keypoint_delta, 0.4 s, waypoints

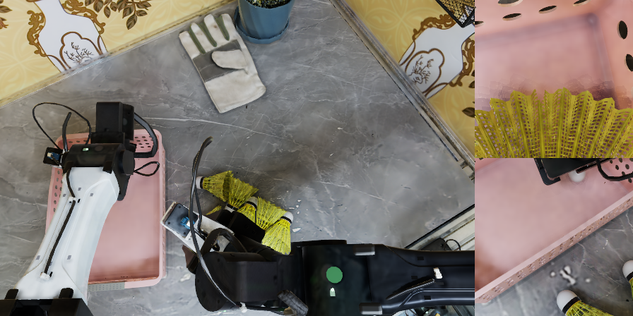R -56 557 67, -63 68 38, 50 -2 87, 48. L -261 714 219, -38 90 22, 17 -17 97, 68. Camera 745, 0 95 33, 100 0 0

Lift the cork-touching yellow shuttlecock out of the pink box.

R500500500502500503498500496 L496505503498505483503498515
